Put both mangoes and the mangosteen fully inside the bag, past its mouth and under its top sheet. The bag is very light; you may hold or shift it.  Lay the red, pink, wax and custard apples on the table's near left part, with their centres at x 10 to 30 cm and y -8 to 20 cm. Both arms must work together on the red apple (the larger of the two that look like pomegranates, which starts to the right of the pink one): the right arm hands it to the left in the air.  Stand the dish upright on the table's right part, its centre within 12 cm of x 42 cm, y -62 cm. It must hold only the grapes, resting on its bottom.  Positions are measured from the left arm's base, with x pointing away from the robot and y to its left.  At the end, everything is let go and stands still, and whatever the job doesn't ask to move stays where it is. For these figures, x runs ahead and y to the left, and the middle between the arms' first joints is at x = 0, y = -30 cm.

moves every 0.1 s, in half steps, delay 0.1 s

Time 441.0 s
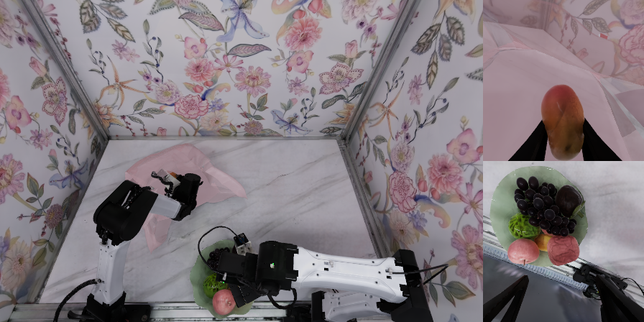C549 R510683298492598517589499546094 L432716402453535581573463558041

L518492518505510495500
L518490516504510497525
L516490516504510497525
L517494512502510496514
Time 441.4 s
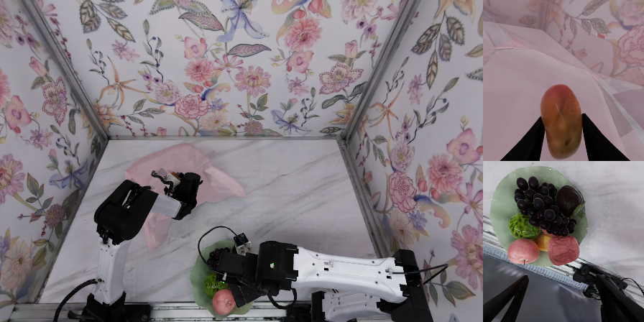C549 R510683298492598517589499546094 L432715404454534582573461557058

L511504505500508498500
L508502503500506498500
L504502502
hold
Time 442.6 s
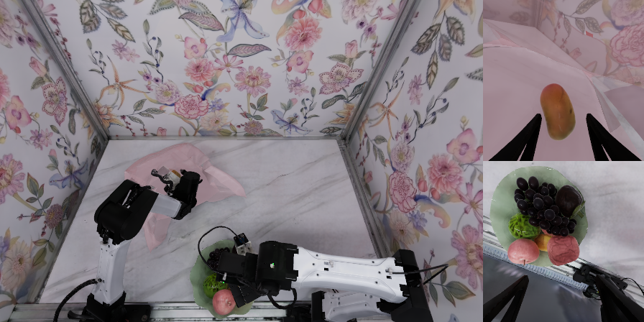C549 R510683298492598517589499546094 L434715405458533584574459553065

L498504498
L498504498
L499504496
L498504498
L498504498
L498504498
L498504498
L498504498
L498502498
L498502498
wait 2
R498514502500492500500 L511502477498500498500
R495528505500486500500 L522504456
R493554511500480500500 L530504435497500496500
R486568514500476502500 L542506423497502492500
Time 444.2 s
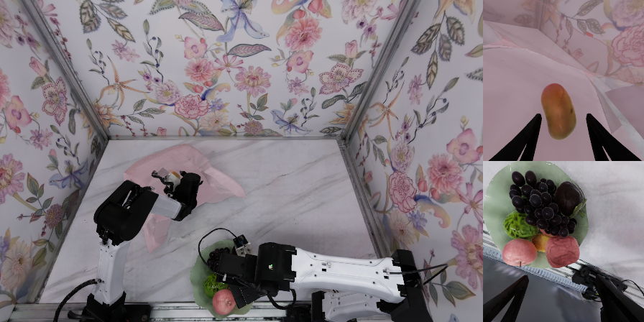C549 R511686298494598517587497548094 L434715402456533584574461554065

R482552512499480506500 L536504440497502492500
R475544509499484508500 L534504440497500490500
R471542508499488510500 L535502434498500488500
R475548507497490508500 L542504421498502486500
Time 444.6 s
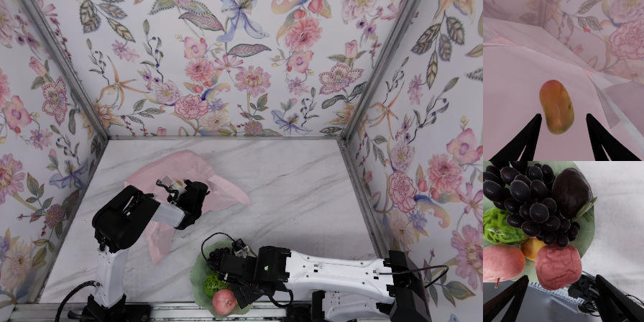C549 R511696301494598518584496554094 L439715393456535583574461555065

R479548505497492506500 L547504413498502486500
R478528501497494508495 L545494419500500484500
R480512499497494508495 L540486422500500484500
R484502498495496507490 L534476426500498484500
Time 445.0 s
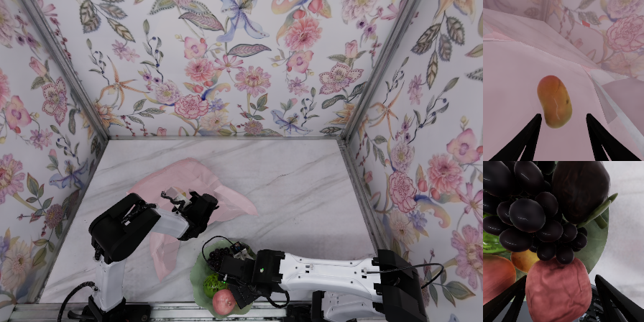C549 R510703302493598518583496555091 L447716380459537583574460554065

R488500496496496503490 L531466429502496482500
R493500495496496503490 L527448435504502484500
R495502493496496501490 L522430438508508487500
R495500493496496501490 L512418451507522493500
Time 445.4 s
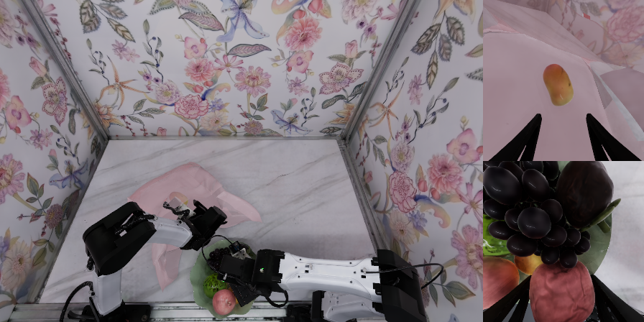C549 R509703302491598518583497556077 L452715368463543583574460554065

R495500495496498501490 L509416465506534499500
R497500496496498501490 L509420475503544504500
R496500498498500502490 L520420482501550504500
R496500498500500502490 L530418486501556504500
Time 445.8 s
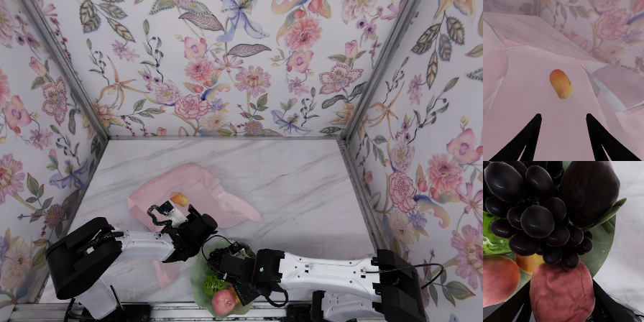C549 R509703302491598516582498557064 L449706360474543587583463543065

R498500500500500500490 L534418484501558504500
R498498500500500500490 L535420482505560505500
R498498500500500500495 L535424478505560507500
R498498500500500500495 L536426474509562507506
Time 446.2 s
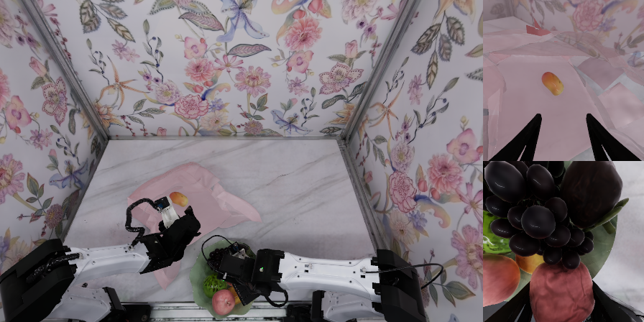C549 R509703301491598516582499557062 L449697356494545589593469521065

R498498500500500500495 L538426473511562507506
R498498502500500500505 L534428468513562508506
L537430464513562510500
L535430462515562510505
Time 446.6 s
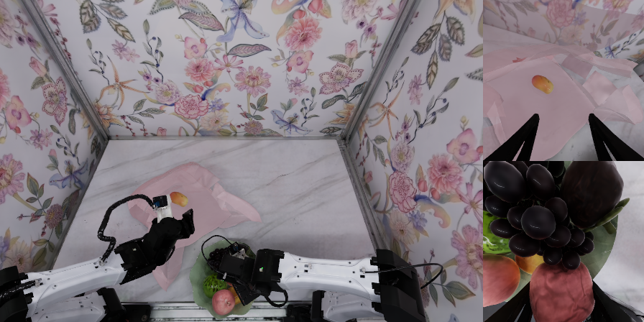C549 R509703301491598516582499557062 L451690351516544588597474495072

L535430460515562510500
L534432458515562510506
L534432456515564508500
L536428454515564508505
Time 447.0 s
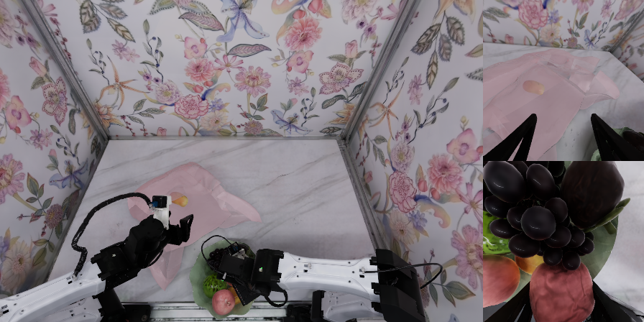C549 R508703301491598516582499557062 L452683347535544583593482469079

L538418452517566506500
L540406453520566505505
L540394453522568501500
L541392451522568499505
